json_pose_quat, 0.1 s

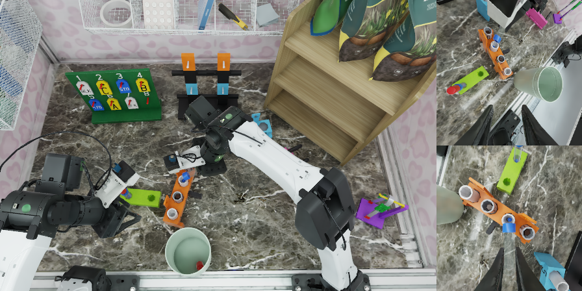R 294 47 119, -13 37 -92, 95 31 -1, 18. L 163 195 199, 13 -54 -83, -65 -68 34, 42. Camera 21 -1 896, 40 -1 -91, 0 -100 1
{"right": {"position": [0.294, 0.047, 0.119], "rotation": [0.163, -0.574, -0.794, -0.115], "gripper": 0.018}, "left": {"position": [0.163, 0.195, 0.199], "rotation": [0.246, 0.903, -0.314, 0.160], "gripper": 0.042}}

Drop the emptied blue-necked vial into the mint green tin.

{"right": {"gripper": 0.000}, "left": {"position": [0.172, 0.239, 0.174], "rotation": [0.126, 0.927, -0.288, 0.207]}}
